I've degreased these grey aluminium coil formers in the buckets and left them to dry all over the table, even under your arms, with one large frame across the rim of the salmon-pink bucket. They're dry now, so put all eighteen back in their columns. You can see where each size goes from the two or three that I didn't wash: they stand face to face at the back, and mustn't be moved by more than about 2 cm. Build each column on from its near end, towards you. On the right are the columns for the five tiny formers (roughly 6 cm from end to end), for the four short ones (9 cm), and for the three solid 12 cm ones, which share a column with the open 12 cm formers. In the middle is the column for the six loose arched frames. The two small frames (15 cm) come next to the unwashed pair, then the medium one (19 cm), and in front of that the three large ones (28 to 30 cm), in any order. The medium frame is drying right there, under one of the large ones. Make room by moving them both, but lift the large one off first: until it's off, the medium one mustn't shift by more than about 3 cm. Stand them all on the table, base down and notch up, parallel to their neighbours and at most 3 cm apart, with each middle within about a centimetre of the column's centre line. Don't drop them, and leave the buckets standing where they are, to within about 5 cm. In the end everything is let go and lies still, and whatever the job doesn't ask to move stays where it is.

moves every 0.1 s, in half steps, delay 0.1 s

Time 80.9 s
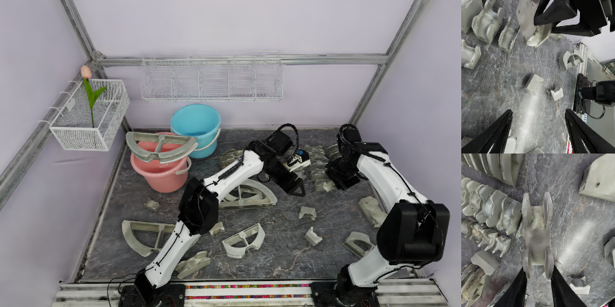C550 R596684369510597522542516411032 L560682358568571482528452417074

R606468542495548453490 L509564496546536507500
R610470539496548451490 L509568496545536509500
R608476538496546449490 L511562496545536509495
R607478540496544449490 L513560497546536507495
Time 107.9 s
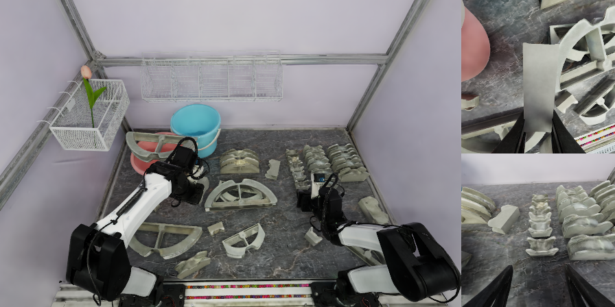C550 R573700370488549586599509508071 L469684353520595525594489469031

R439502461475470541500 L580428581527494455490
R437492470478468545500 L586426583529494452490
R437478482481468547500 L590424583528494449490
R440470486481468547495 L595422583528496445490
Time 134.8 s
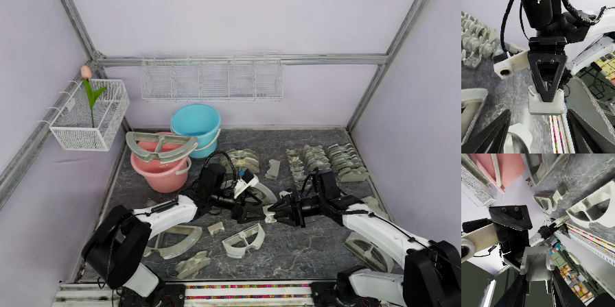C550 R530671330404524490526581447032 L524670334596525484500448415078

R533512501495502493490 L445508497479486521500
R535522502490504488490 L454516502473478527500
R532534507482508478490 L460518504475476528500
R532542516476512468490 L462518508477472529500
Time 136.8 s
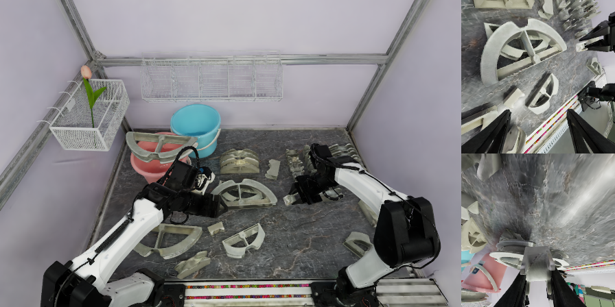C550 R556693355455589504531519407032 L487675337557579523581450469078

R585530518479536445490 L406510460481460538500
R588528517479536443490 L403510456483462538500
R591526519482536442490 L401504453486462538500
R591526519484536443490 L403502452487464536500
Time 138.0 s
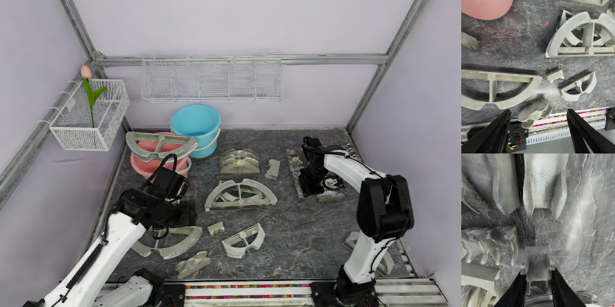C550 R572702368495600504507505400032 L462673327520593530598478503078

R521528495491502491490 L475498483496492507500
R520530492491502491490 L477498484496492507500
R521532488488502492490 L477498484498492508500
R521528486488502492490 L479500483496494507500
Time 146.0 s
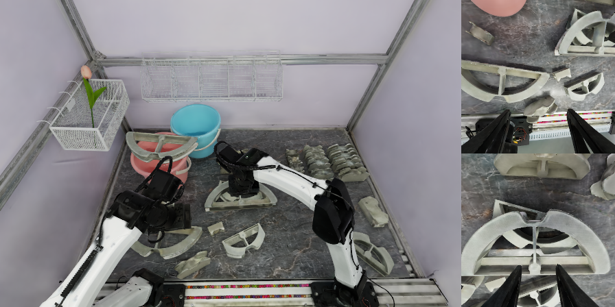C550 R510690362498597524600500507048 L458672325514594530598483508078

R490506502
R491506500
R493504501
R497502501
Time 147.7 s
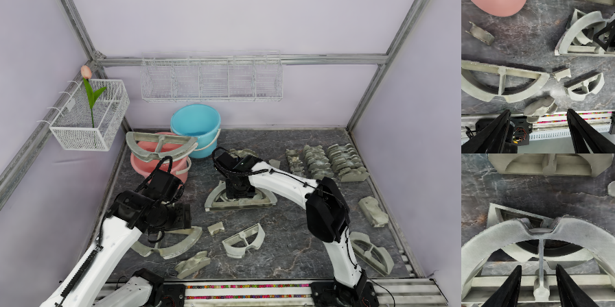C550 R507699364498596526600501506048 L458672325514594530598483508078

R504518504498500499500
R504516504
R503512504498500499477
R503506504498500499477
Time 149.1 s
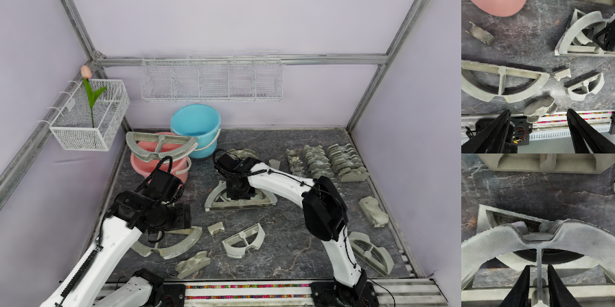C550 R508703365498597526600500505026 L458672325514594530598483508078

hold
hold
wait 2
R498498499501500503474 L506498510502502501500
R497494501503500504474 L513496522
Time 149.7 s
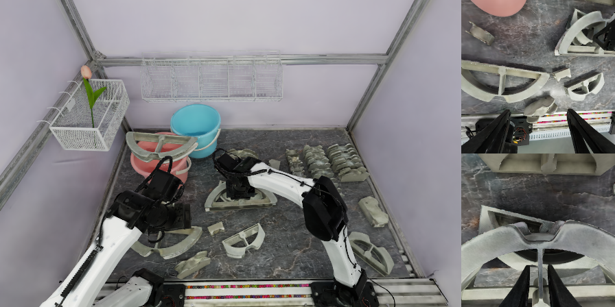C550 R508703366498597526600500505026 L458672325514594530598483508078

R491470509508500506491 L526492542503506504493
R487446518514500512500 L537488556506506505493
R486418520516502513500 L543490562505508507484
R487388522518502513500 L544494560505508507488
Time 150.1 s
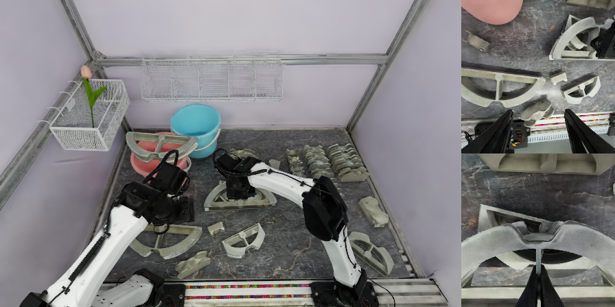C550 R508703365499597525600500506005 L461671329514595529598483506072

R487376522520502514496 L534494548506506505493
R503370508521502517496 L537496547505506507488
R524376487520504514496 L542500550504508509488
R547384465516504513496 L548504551503508508488
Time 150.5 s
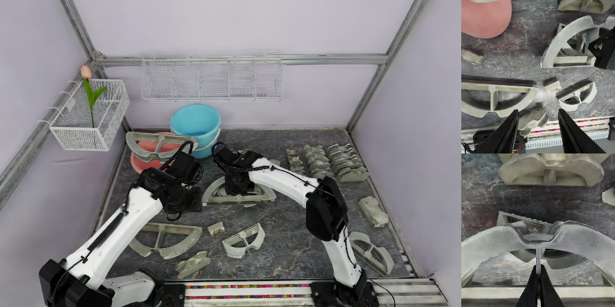C550 R507695366497596527600502506005 L469671339513595528599487501052

R560390452514504512496 L548508551503508508494
R566404448515504510496 L545510545503506508500
R565420445513504509496 L546510543504506506500
R564436445512504508496 L545514540504506506500
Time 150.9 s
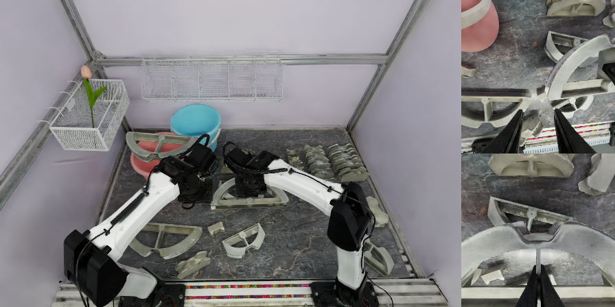C550 R517686358497596527600502506005 L477673346511596527599490496044

R561442445512506508496 L546516538503506508500
R561448445512506508496 L546518537503506508500
R563452446512506508496 L548520538503506508500
R564458447512506508496 L547522535503506508500
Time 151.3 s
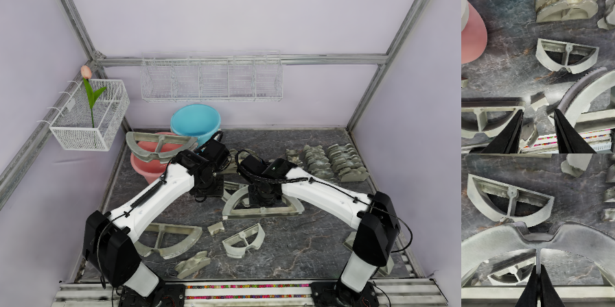C550 R527684347499597524600500505005 L484675352510596527599492492044

R564464447512508508496 L546524534503506508500
R564470447512508508496 L546528532502506505500
R564478447510508507496 L545530531502506505500
R564484447510508507496 L546532530502506505500
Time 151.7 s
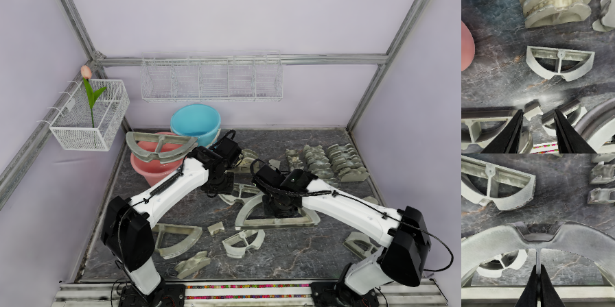C550 R538683337500597523600499504005 L491679357509596526599494489044

R564492449510508507496 L548534529503508508500
R564500449512508508496 L548536529503508508500
R563506451512506508496 L548540529503508508500
R558516455512506508496 L547544528501506507500
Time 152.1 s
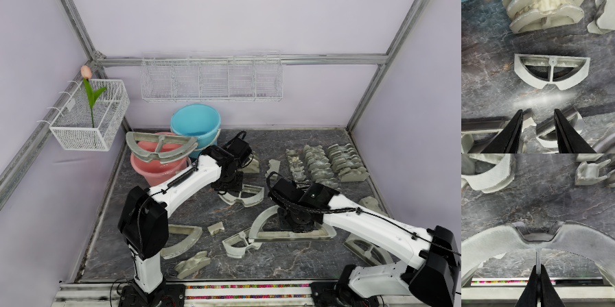C550 R549686328501597523600499502005 L499684362508596526599496486044

R551522461511506510496 L545546527501506507500
R531514478511506510496 L531532518502506505500
R516520490513504511496 L526532515502504505500
R504524500513504511496 L522528513502504505500
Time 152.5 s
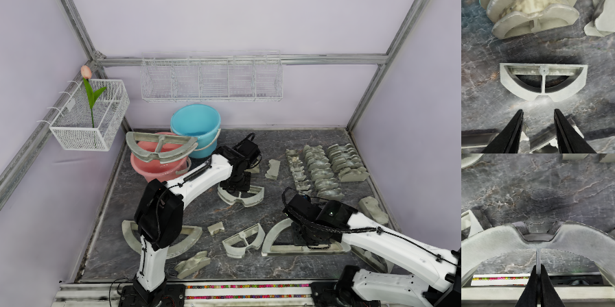C550 R558691320501598522600498502005 L505690366507597525599497484044

R503530499513504511496 L524532514502504505500
R499518502513504511496 L520530510502504505500
R495510506513504511496 L512528504499504506500
R493506510513504511496 L506522501500504504500
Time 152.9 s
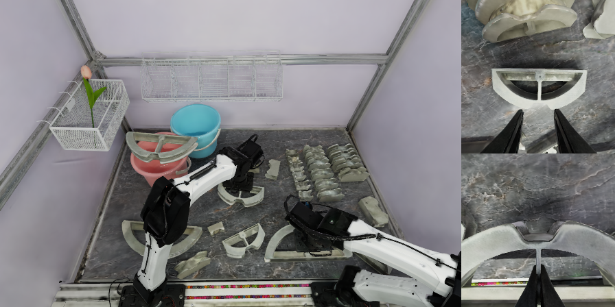C550 R561697317502598521600498502005 L508694368507597525599497483044

R493508510511504510496 L504522502500504504500
R496508507510504507496 L503524499499504506500
R496506507510504507496 L500528496498504508500
R496506507510504507496 L498532495496502509500
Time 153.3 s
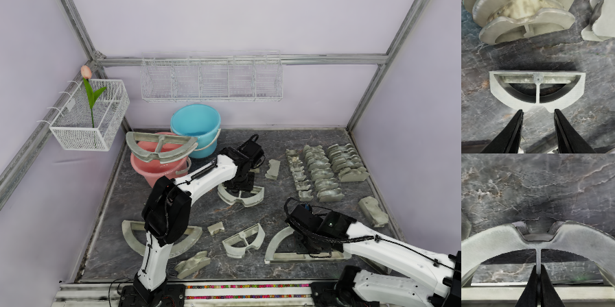C550 R562700317502598522600498502005 L508694369508596526598496483044

R497506505508502506496 L498532495496502509500
R496504507508502506496 L496530494496502507500
R494498508510502507496 L496524494498502508500
R493494510510502507496 L496520494499502506500
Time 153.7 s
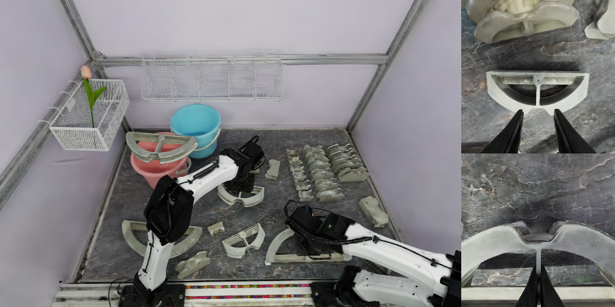C550 R562703316503598521600497502005 L509696369507596525599497483044

R493494510510502507496 L495520493498502508500
R494492508510502507496 L496520491496502507500
R494492508510502507496 L494520490496502507500
R496492509508504506496 L494520490496502507500
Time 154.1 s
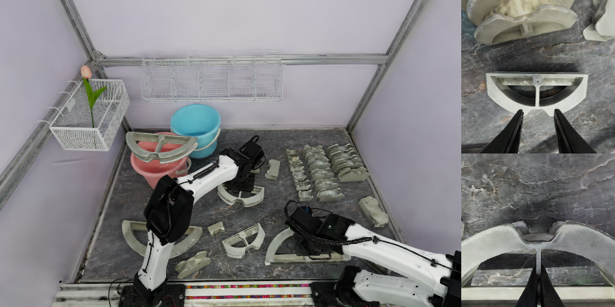C550 R562703316501598522600498502005 L509696370507596526599497483044

R498494508506504505496 L496518491496502507500
R499498506 L496514494497502505500
R502498505 L498506495
R502498505 L497500496
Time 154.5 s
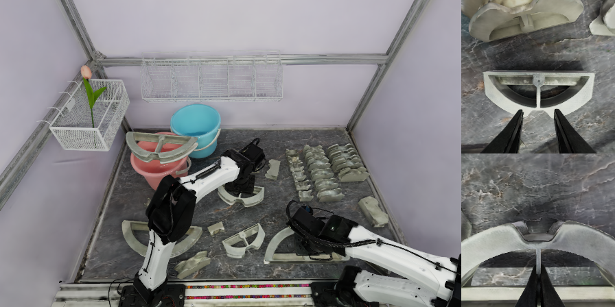C550 R561702317499597524600501501005 L508699369505597525598499482044

R502498505
hold
hold
hold
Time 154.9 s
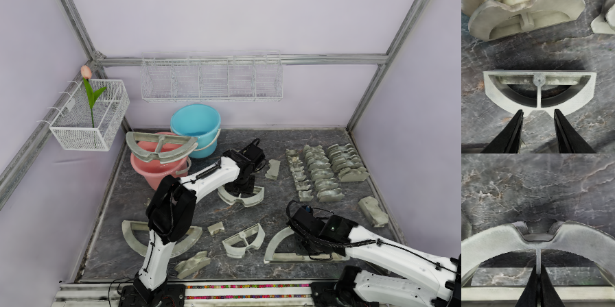C550 R561702317499597525600501501005 L508699369504597524598500482044

hold
hold
R497510505504502500496 L501512507502500496500
R496520512507502499496 L502524514
R496530509506502501496 L502534519
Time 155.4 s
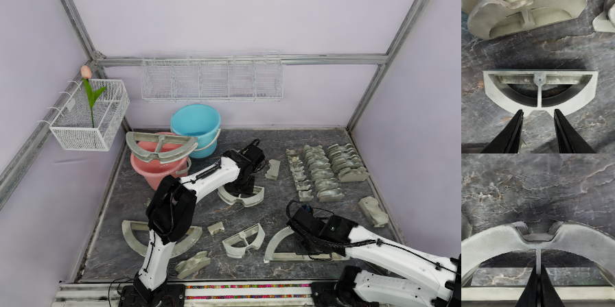C550 R561702317499597525600501501005 L508699368504597524598500482044

R496532507 L506534523504500493500
R496528504 L507534521503500495500
R494524504 L505530521503498495500
R494520504 L507524521503498495500
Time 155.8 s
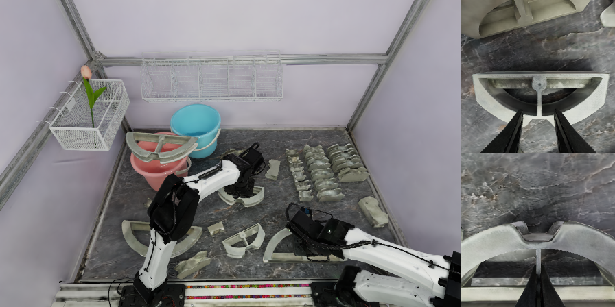C550 R561706318499596527600501500005 L508704369504597524598500481044

R497518501 L505522516
R501518498 L503522513500498496500
R504518496499500497496 L503524508499500497500
R504516496 L503522508
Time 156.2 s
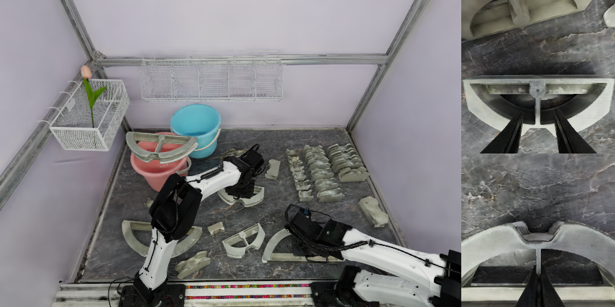C550 R561709318499596528600502499005 L509707370505597525598500481044

R502512496 L501518507499500497482
R501508498 L501512507499498497482
R501508498 L503508508499498497489
R502506496 L503508508
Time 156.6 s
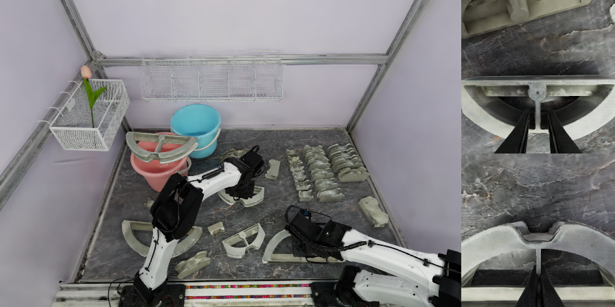C550 R561710318499596528600501499005 L509709370505597524598500480026

R502506496 L503506508
R502506496 L503504508
R499504497 L503502508
L503500508
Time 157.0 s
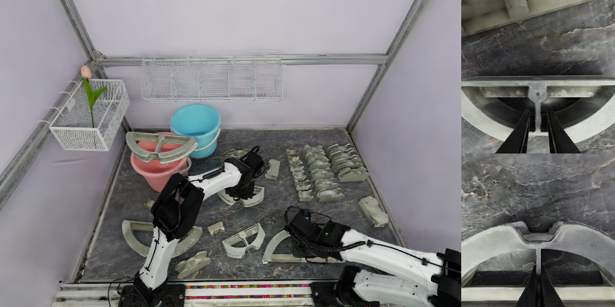C550 R562710318500596528600501499005 L509710370504597524598501480025

L503498508
L502498505
L503496504
L504496502
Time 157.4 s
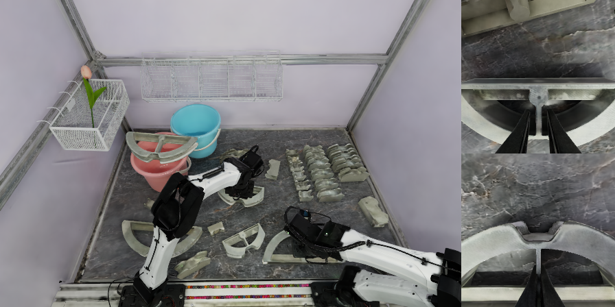C550 R561710318500596528600501499005 L509710370505597524598500481025

L504496502
L503496504
L504496502
hold
hold
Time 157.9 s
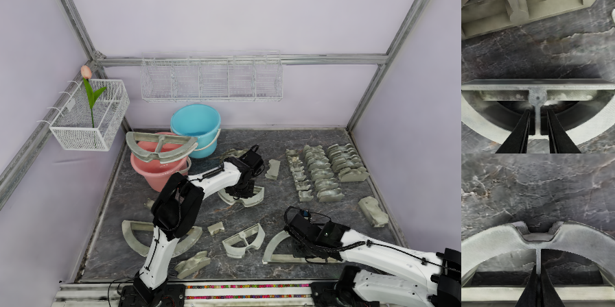C550 R561710318500596528600501499005 L509710371506597524598499481025

hold
hold
R501502498498498499530 L500500500500500500475
R501504498498500499530 L500500500500500500475
R502504496497498501521 L504490506504500497491
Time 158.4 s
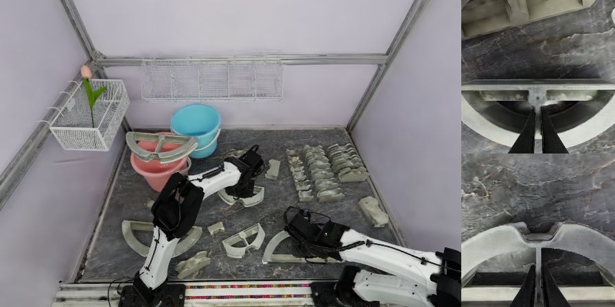C550 R561710318500596528600501499022 L509710371506597524598499481008

R505502494 L508482511507500495494
R505494489 L512458517510500494494
R507484486 L515432523513500491494
R513462478493496496500 L517408520513504491494
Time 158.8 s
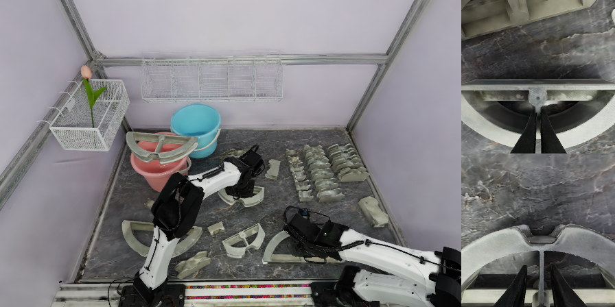C550 R560710319499596529600501499033 L509709371506597524598499481007

R516442472492494494500 L517388515513510493494
R531430469487486487500 L520392501506524496494
R550432462480478477500 L522400487503536499494
R562452475478466473513 L529420483502546501494
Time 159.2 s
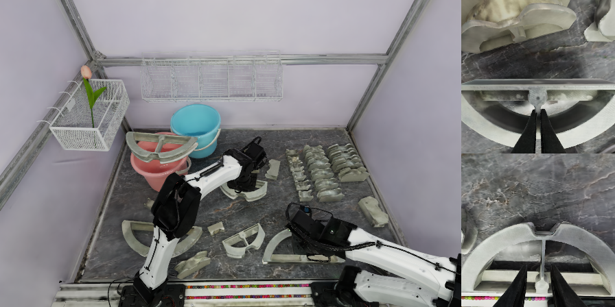C550 R560701318497595530600502503033 L512700373508597525597498477007

R564468488476456472513 L532440480502550501494
R571482502474454476527 L541456480502554501494
R570484508472450479521 L547470481500558500494
R572486507470450485529 L552476481500560500494
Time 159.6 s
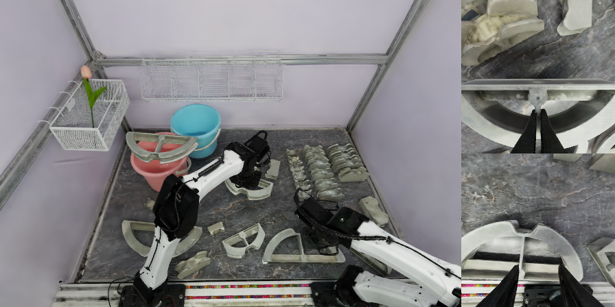C550 R570695321506597524598490515060 L516693371512597521590498456007

R572488504470448489519 L552476481503562499494
R571488497470446494516 L553474479504562497494
R568488494470444498507 L553472479504562496494
R567490487470444503500 L553472479504562496494
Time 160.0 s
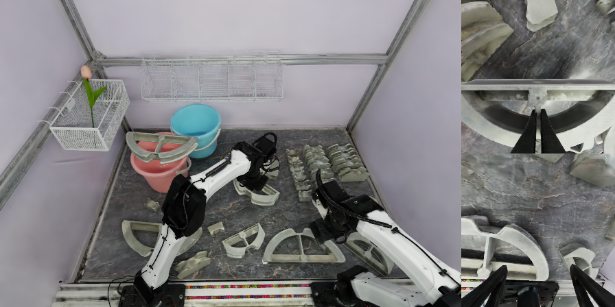C550 R583693326512598516594483530088 L522695368514598515575499434007

R564492483471444508500 L554476478503562495494
R564494476474444512500 L552478477503562495494
R561492472477444515500 L552480472504564493494
R558494469480444517500 L550480471502564492494
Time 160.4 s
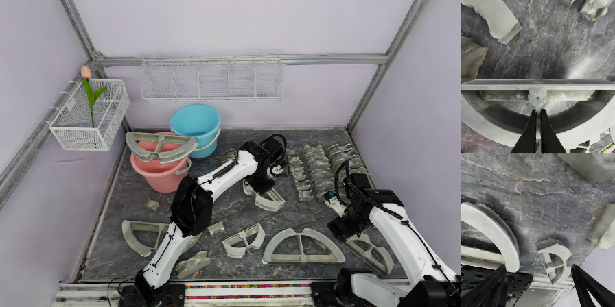C550 R598692326513599507587485547090 L528695366517598509554498416007

R556494468484444519500 L551478470502564492494
R555496462487446521500 L554480473503562490494
R547498463491450522500 L552482472503558490494
R523498471495458520500 L539480475501544489494
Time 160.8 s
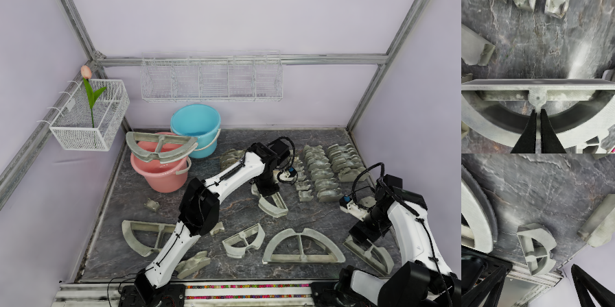C550 R613692322510599502579491561090 L535697363519598503529498404007

R512502477499464520500 L536480478501538489494
R506504479502472519500 L531480482501532489494
R511506479503482517500 L534478486501528489494
R506506483503484517500 L534480486501526489494
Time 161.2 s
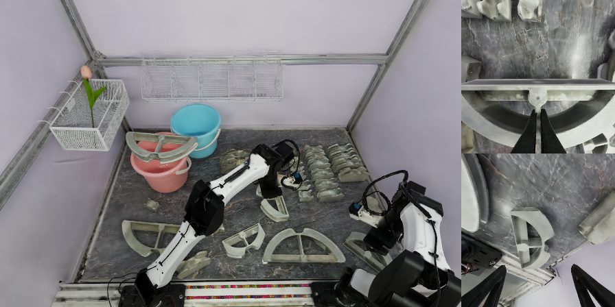C550 R619693319508600500572494569090 L538699361519598500514497401007

R494504490504486515500 L529476483501520489494
R484510492503490517500 L525478486500516491494
R479514492503496517500 L525478490501512489494
R476518490501500516500 L530480495501510489494
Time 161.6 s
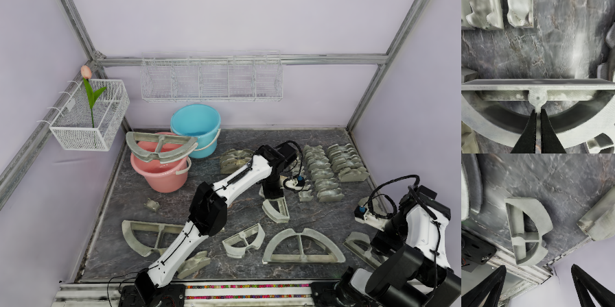C550 R623693317508600500569494572090 L540700361519598499506497400007

R473524487498502517500 L528484494501508489494
R470526483497504519500 L531482496501508489494
R473526482497506519500 L530482495503508490494
R474520485498506517500 L528476494504508488494
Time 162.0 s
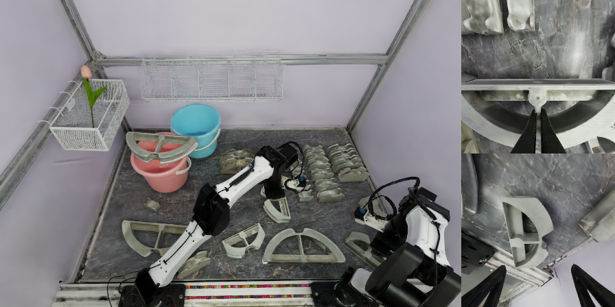C550 R624695317508600500570495572090 L543702362520598499504498400007

R472514488499504515500 L520472487501508489494
R471510490501502516500 L515470487500508491494
R470510487499502515500 L514468489500506491494
R469510487498502517500 L514468489501506489494
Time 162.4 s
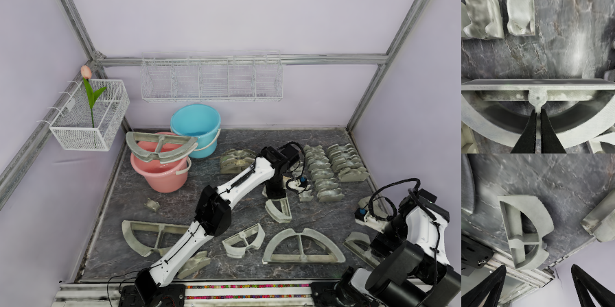C550 R625696316508600500570495571090 L544703363520598499503498400007

R469510487498502517500 L514470489501506489494
R472506488499502515500 L514472489500506491494
R478504491500502513500 L514456494504504488494
R485500495500500509500 L513454500506502487494
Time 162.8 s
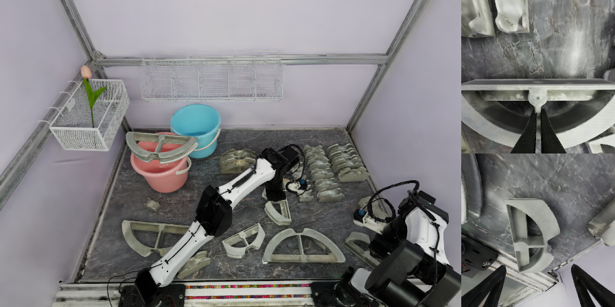C550 R622698315503600499571498570090 L544704361520598497502496400007

R491500496 L506472501504500493494
R496500498 L501482503
L500492504
L500498504
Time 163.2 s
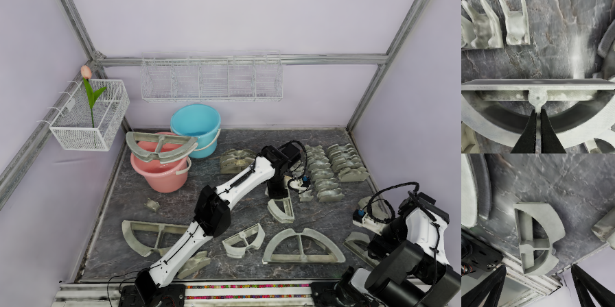C550 R621698315499600499572501570090 L546700361524597498501498400007

hold
hold
hold
L497504501
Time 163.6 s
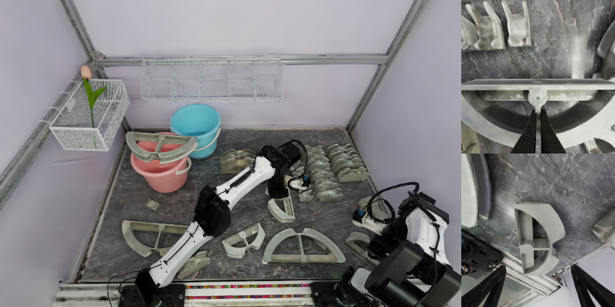C550 R620698315499600499572501570090 L546699361525597499501499400007

L497504501
L497506501
R503514499500504496500 L496514503502498501494
R503530499502508492500 L497522505505498498494
R506542501504508493500 L498530504
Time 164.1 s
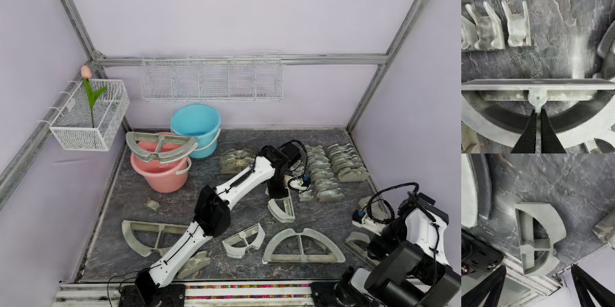C550 R620699314499600499571501570090 L546700361524597498501498400007

R513540506504506493500 L504520509507498495494
R518534513504504491500 L513508518511498492494
R517530515504504493500 L513504518511498492494
R516526513504504493500 L507504513507500495494
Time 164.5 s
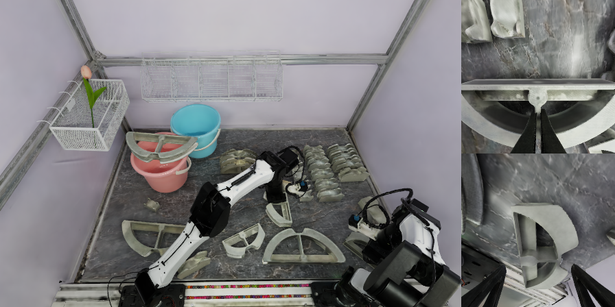C550 R619705313500600500572500569090 L545706360524597498501497400007

R512522508502504496500 L503504508505500498494
R508518506 L500504504
R505518503498504499500 L496510503
R502520501 L495514502501498503494
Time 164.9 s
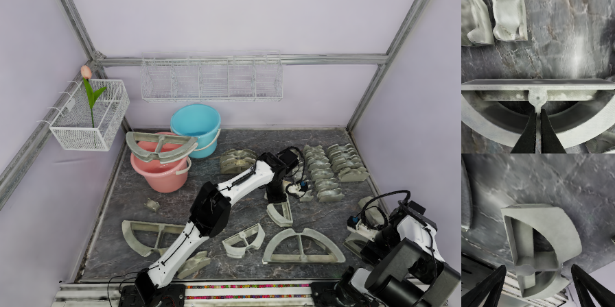C550 R620708314501600501572499569090 L546707361525597499501498400007

R502516501 L495508502
R504512502498504499485 L498500504
R507506504499504497485 L498500504
R507504504498504499491 L498500504
